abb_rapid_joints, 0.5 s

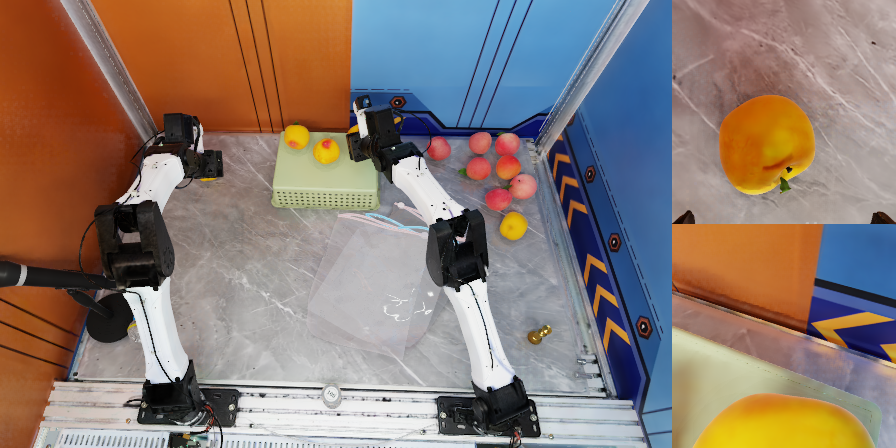R joints 22 150 137 -23 1 0, 642 -43 124, 76 29 -59, 37 -93 1, 58. L joints 6 129 105 -32 0 0, 566 364 88, 56 6 -83, 11 -99 0, 77. Camera -99 -11 933, 51 3 -86, 3 -100 -1
T_ROB_R: MoveAbsJ [22.5,150.3,137.1,-23.4,0.8,0.5], vmax, fine, tool0;
T_ROB_R: g_MoveTo 57.8;
T_ROB_L: MoveAbsJ [6.1,129.2,105.5,-32.3,0.2,-0.2], vmax, fine, tool0;
T_ROB_L: g_MoveTo 77.4;

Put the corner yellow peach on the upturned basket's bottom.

T_ROB_R: MoveAbsJ [22.9,151.2,136.7,-21.7,0.1,0.6], vmax, fine, tool0;
T_ROB_R: g_MoveTo 53.3;
T_ROB_L: MoveAbsJ [6.0,129.3,106.1,-32.7,-0.2,-0.4], vmax, fine, tool0;
T_ROB_L: g_MoveTo 77.8;
